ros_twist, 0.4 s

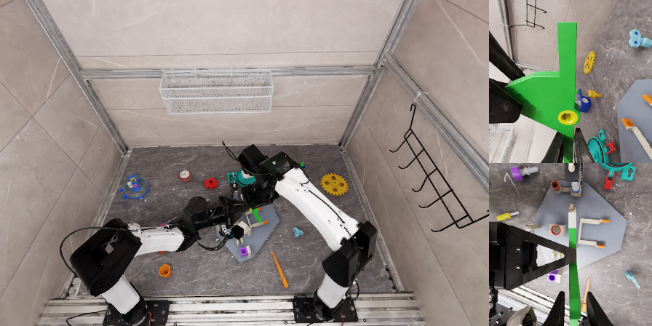R 276 -83 228, 16 18 -97, 38 -92 -11, 22. L 297 -55 174, 38 -92 -12, -32 -1 -95, 10. Camera -104 -50 896, 64 0 -77, -2 -100 -1

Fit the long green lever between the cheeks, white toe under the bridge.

right_twist: {linear: {x: 0.003, y: 0.004, z: -0.020}, angular: {x: 0.00, y: 0.00, z: 0.00}}
right_gripper: {position: 0.022}
left_twist: {linear: {x: 0.000, y: 0.000, z: 0.000}, angular: {x: 0.00, y: 0.00, z: 0.00}}
left_gripper: {position: 0.000}
